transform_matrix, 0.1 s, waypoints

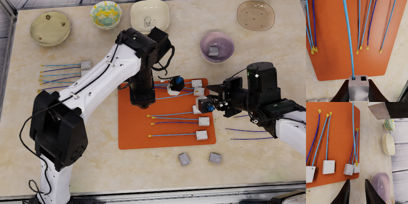R 334 -127 109, 47 61 -63, 76 8 64, 26. L 306 70 104, -14 -1 -99, -98 -11 14, 24. Camera 6 12 853, 37 4 -93, 1 -100 -4
right matrix: -0.441 0.765 0.469 0.334 0.786 0.077 0.614 -0.127 0.433 0.640 -0.635 0.109; gripper: 0.026
left matrix: 0.110 -0.984 -0.143 0.306 -0.994 -0.110 -0.011 0.070 -0.005 0.143 -0.990 0.104; gripper: 0.024

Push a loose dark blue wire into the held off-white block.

right matrix: -0.326 0.933 0.152 0.319 0.771 0.170 0.613 -0.175 0.546 0.317 -0.775 0.072
left matrix: 0.104 -0.984 -0.142 0.307 -0.995 -0.103 -0.010 0.070 -0.005 0.143 -0.990 0.103; gripper: 0.000
